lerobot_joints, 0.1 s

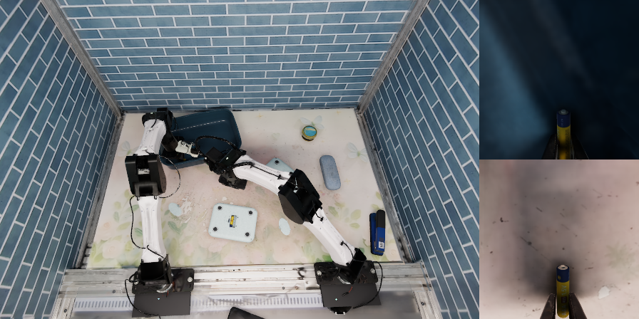R joints 50 143 123 -65 14 70, 355 51 17, 23 -9 -97, -36 -93 0, 9. L joints 2 149 135 -80 13 107, 481 282 18, -7 -23 -97, -97 26 1, 9. Camera -112 43 980, 51 -1 -86, -4 -100 -1
{"right_j1.pos": 50.1, "right_j2.pos": 142.8, "right_j3.pos": 123.3, "right_j4.pos": -65.4, "right_j5.pos": 13.6, "right_j6.pos": 69.7, "right_grip.pos": 9, "left_j1.pos": 1.8, "left_j2.pos": 149.2, "left_j3.pos": 134.5, "left_j4.pos": -79.6, "left_j5.pos": 13.0, "left_j6.pos": 106.7, "left_grip.pos": 10}

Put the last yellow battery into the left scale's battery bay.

{"right_j1.pos": 50.3, "right_j2.pos": 142.7, "right_j3.pos": 123.8, "right_j4.pos": -66.3, "right_j5.pos": 13.6, "right_j6.pos": 69.7, "right_grip.pos": 2, "left_j1.pos": 1.8, "left_j2.pos": 149.4, "left_j3.pos": 135.6, "left_j4.pos": -80.4, "left_j5.pos": 13.0, "left_j6.pos": 106.7, "left_grip.pos": 0}
